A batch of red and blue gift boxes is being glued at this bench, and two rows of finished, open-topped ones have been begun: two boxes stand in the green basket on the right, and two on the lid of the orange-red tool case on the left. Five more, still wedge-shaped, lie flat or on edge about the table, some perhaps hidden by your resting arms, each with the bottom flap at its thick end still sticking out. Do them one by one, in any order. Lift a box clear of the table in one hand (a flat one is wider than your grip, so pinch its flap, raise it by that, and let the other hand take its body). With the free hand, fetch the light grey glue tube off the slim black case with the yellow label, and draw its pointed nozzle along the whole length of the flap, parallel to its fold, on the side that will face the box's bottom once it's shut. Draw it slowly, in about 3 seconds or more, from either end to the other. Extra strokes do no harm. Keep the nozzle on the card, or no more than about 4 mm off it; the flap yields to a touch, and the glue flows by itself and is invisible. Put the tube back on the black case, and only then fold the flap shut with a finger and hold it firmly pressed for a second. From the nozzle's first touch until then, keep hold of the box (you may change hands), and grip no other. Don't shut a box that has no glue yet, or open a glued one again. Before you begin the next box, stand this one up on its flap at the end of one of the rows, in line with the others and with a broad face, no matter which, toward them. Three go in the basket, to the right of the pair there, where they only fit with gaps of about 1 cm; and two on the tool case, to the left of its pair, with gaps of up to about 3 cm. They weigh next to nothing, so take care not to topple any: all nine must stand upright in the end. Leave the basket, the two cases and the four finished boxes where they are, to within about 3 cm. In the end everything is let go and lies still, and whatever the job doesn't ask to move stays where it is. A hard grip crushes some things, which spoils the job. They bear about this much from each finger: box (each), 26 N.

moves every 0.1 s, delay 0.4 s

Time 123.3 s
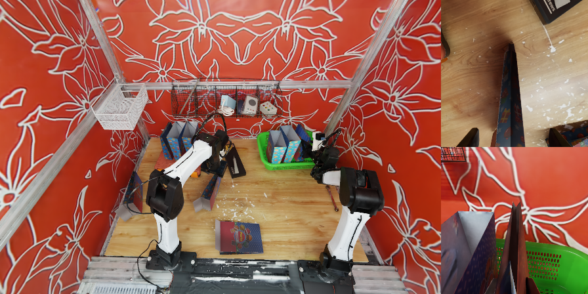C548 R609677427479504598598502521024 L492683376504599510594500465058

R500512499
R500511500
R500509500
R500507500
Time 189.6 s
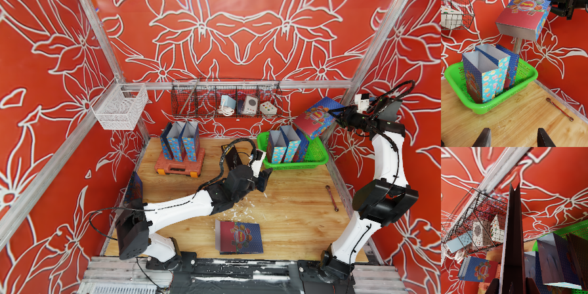C548 R619626417452530582564576510024 L542648359568524569573479435038

R525500507510509479500 L461533475481491503500
R525500507510509478500 L459535475480491503500
R525498508510509478500 L459535476481491504500
R525498508510508478500 L459535475481491504500
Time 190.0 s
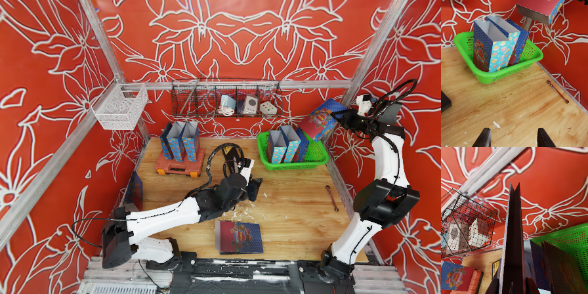C548 R624629418461533586575566509024 L533654352565535567576469442038

R524499508510508478500 L459534475481491504500
R523500508509508478500 L459535474481491504500
R519501508509507478500 L458536474481491504500
R515502508510506478500 L459536473480492505500
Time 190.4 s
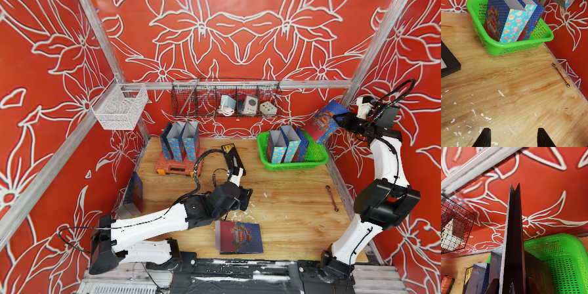C548 R629634420472535589586551507024 L524661344561548563579460454038

R512502507510506478500 L460536473480493505500
R504502507510505478500 L460536472480493505500
R494501507511504478500 L460537470480493505500
R487501507511502478500 L460537470480493505500
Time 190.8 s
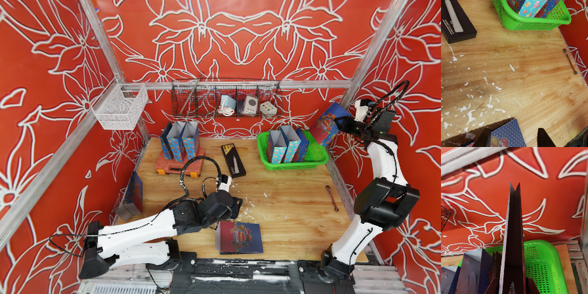C548 R635640421483536592595532504024 L512670335556561556583454469038

R486499507511502481500 L462535472482494505500
R490495508510502485500 L466532476484494505500
R493493507510503488500 L470528479486495504500
R494491506509503491500 L475523482488496504500
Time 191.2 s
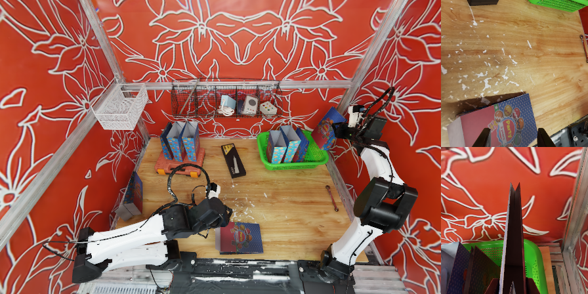C548 R634648422490536593598517504024 L504676328552570548585451481038

R495491504508503493500 L478521485490497504500
R497487504507503494500 L483516489493497504500
R499487504507503496500 L484515491494498504500
R499488504506503497500 L485514492495498504500
